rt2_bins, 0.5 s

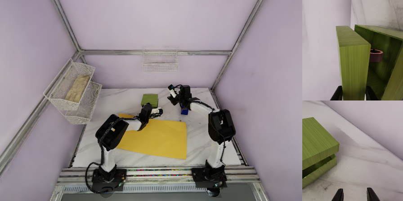R 519 -104 145, 68 47 -56, 65 -74 17, 31. L 459 65 106, 92 -15 -37, -38 -5 -92, 29. Camera -122 60 885, 63 -1 -78, -1 -100 1

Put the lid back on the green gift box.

0 128 128 127 128 128 128 168 116 118 126 129 122 128 183
